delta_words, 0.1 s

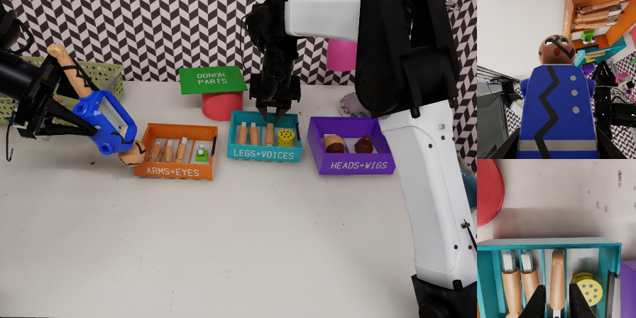R 87 412 638, 2 97 26, 100 0 -6, 24. L -214 294 443, 82 56 9, 4 -21 98, 60. Camera 480, 2 65 76, 100 -3 0

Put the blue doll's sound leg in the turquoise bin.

R right 1 up 2 tipaway 0 close 1 L left 36 up 17 away 18 tipaway 11 cw 4 tipleft 14 close 41
